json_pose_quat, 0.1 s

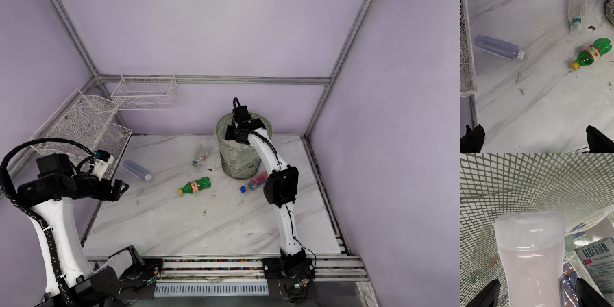R 540 -96 200, 56 20 -80, -1 -97 -25, 71. L 215 344 294, 57 -14 -81, -24 -97 0, 92. Camera -122 -56 880, 63 -2 -77, -1 -100 2
{"right": {"position": [0.540, -0.096, 0.200], "rotation": [0.119, -0.949, 0.042, -0.290], "gripper": 0.071}, "left": {"position": [0.215, 0.344, 0.294], "rotation": [0.038, 0.944, -0.114, 0.308], "gripper": 0.092}}

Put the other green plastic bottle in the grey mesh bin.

{"right": {"position": [0.538, -0.097, 0.219], "rotation": [0.125, -0.943, 0.045, -0.305], "gripper": 0.072}, "left": {"gripper": 0.093}}
